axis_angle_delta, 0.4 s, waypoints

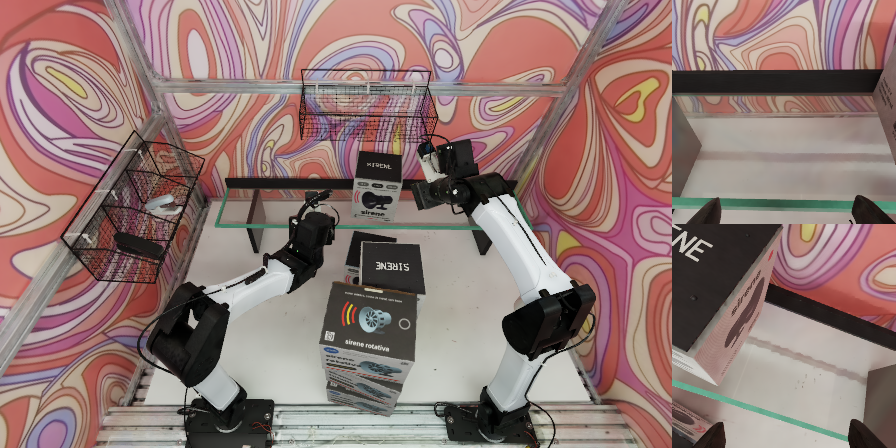R 470 -169 311, 73 9 -68, 30 -93 20, 65. L 439 133 230, 96 7 -29, 6 -100 -2, 69. Camera -155 54 881, 66 2 -75, 3 -100 0

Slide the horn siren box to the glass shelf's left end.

right position: 2.2 -1.8 -3.3; rotation: 0.77 0.31 -0.56 45.2; gripper: 7.4
left position: -0.5 0.6 0.7; rotation: -0.09 -0.40 0.91 2.5; gripper: 6.9
